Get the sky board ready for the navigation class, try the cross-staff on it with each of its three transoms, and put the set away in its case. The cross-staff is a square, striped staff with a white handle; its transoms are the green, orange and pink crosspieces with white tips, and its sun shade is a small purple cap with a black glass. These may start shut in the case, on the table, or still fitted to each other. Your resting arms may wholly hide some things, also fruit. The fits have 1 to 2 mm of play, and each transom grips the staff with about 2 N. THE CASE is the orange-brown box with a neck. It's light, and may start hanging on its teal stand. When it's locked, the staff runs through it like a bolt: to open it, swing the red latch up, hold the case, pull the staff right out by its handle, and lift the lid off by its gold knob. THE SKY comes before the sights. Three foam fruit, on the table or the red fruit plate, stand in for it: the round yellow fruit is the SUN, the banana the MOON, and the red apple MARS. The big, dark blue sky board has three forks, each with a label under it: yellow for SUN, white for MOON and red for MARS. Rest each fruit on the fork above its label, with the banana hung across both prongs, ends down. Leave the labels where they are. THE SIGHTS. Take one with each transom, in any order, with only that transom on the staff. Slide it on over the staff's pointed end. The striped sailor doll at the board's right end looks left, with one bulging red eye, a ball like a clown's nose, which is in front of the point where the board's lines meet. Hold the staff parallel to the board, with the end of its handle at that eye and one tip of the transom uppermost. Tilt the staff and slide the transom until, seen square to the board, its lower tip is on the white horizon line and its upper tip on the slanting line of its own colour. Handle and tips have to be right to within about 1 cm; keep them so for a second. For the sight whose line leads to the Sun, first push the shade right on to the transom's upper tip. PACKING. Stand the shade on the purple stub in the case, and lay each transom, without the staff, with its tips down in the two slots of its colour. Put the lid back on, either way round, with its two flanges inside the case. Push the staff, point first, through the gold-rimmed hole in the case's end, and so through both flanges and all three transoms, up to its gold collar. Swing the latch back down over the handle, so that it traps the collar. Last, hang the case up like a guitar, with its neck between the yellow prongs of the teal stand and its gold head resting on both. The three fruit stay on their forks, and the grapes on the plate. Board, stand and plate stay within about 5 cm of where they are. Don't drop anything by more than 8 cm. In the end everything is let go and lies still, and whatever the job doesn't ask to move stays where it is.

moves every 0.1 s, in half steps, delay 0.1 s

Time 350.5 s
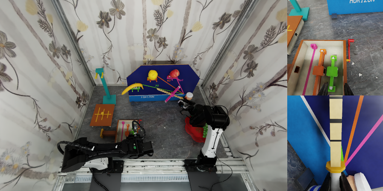C551 R592701410470507595548415521013 L488696329492562578600507505026

R507480518519508506490
R507476514519506506490
R507474509517506505490
R505474509516506504490
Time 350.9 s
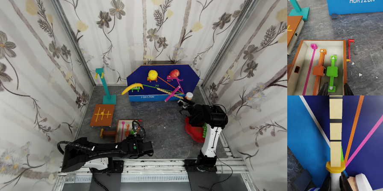C551 R592702411471505596548414519013 L488696329492562578600507505026

R507474509516506504490
R505474509516506504490
R508474508516506504490
R508476506514506504490
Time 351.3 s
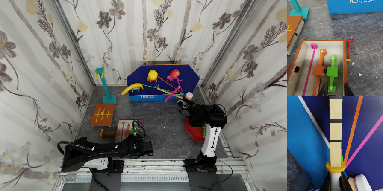C551 R591702412472503596549415517013 L488696329492562578600507505026

R509478504512504503490
R507478503509504499490
R506478502509502499490
R504480502507502499490
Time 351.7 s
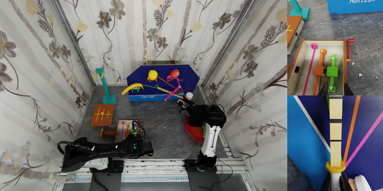C551 R591701412472501596551415516013 L488696329491562578600508505026

R504480502507502499490
R504480502507502499490
R504480502507502499490
R504482502507502499490
R504482502507502499490
R504482502507502499490
R502482501507502499490
R502482501507500499490
R503482499507500499490
R503482499507500499490
R503482499507500499490
R503482499507500499490
R503482499507500499490
R502474501510500498490
R500466500515500495490
R500466500514500497490
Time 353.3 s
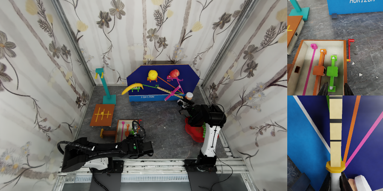C551 R591701413473501596550415515013 L488696329491562578600508505026

R500466500514500497490
R500466500514500497490
R500466500514500497490
R500466500513500499490
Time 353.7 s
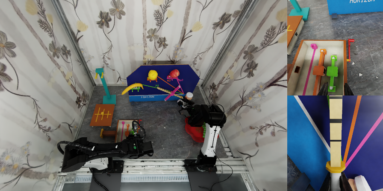C551 R591701413473501596550415515013 L488696329491562578600508505026

R500466500513500499490
R500466500513500499490
R500466500513500499490
R500466500513500499490
R500468500513500499490
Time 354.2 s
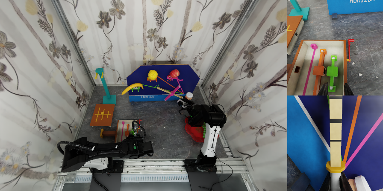C551 R591701413473502596550415515013 L488696329491562578600508505026

R501468498513500499490
R503472499513502499490
R503472499513502499490
R503472499513502499490
R503468499516502498490
R501464498518502499490
R501460498520502500490
R501456498520502498490
R501454498520502498490
R501456498520502498490
R501458498520502498490
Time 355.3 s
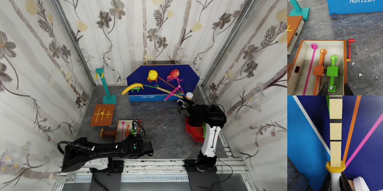C551 R591700413472501596549414515013 L488696329491562578600508505026

R502464496518502499490
R489494489508496501490
R488502488506494500490
R488500488506494500490
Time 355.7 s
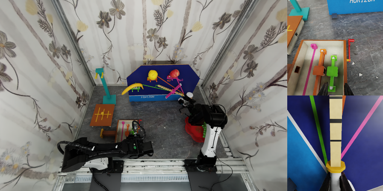C551 R593695414476495597549413508013 L488696329491562578600508505026

R488500488506494500490
R488500488506494500490
R489500491506494500490
R489502491504496500490
R490500494504496500490
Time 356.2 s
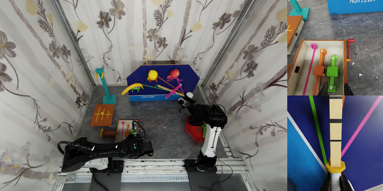C551 R593695413476494597549413507013 L488696329491562578600508505026

R492494494506496500490
R494486498508496501490
R496486498506498500490
R496484498506498500490
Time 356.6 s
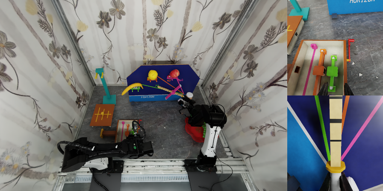C551 R593697413475495597549413508013 L488696329491562578600508505026

R498482499508500501490
R500484500508500501490
R500482500509500499490
R500482500509500499490
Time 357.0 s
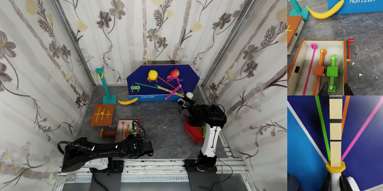C551 R592697413475495597549413509013 L488696329491562578600508505026

R500482500509500499490
R500482500509500499490
R500482500509500499490
R500482500509500499490
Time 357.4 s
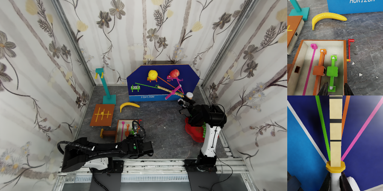C551 R592697413475495597549413509013 L488696329491562578600508505026

R500482500509500499490
R500482500509500499490
R500480500509500499490
R500480500509500499490
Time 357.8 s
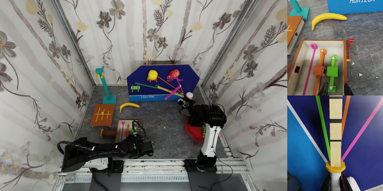C551 R592697413474495597549413509013 L488696329491562578600508505026

R500480500507500499490
R496484498507498499490
R492490499504496500490
R494490500
R494490500
R494490498
R494490498
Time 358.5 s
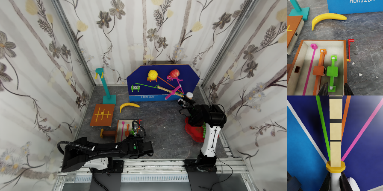C551 R592697413474495596549413509013 L488696329491562578600508505026

R496490498
R496490498
R496490498
R496490498
R498490499
R498490499
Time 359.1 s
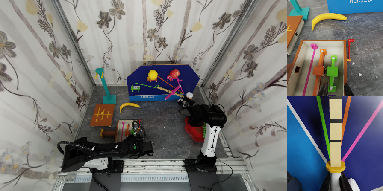C551 R592697413473495596549413509013 L488696329491562578600508505026

R498490499
R498490499
R500490500
R500490500
R498490499
R501490498
R498490499
R498490499
R500490500
R500490500
R500490500
R500490500
R498490499
R500490500
R498490499
R495488496 L485504526495508502500
R490486492503500499490 L471508553490518504500
R485482489 L462512571485524505500
R487484479494496500490 L469514574481536505506
R492486468486492498490 L489516573481546505506
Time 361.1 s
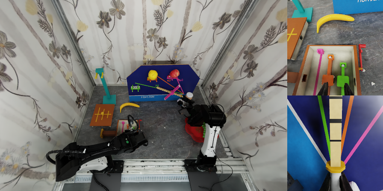C551 R589696412471495596549413510013 L478697338490566575599511503028

R496496464477490497490 L495518574481552503500
R498520464465488496490 L501516574482554501506
R497556466450486496490 L503512575483556499506
R501588466437486495490 L506508578486556498500
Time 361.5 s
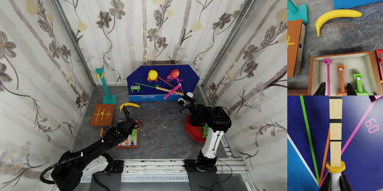C551 R587682407465488593547412507013 L470702349495576565598516488036

R505604474438492498490 L509494586490556494507
R504610480442496498490 L510482595496554490507
R504612486446498499490 L507478598498552490500
R507606488451500499490 L500482598498552490505
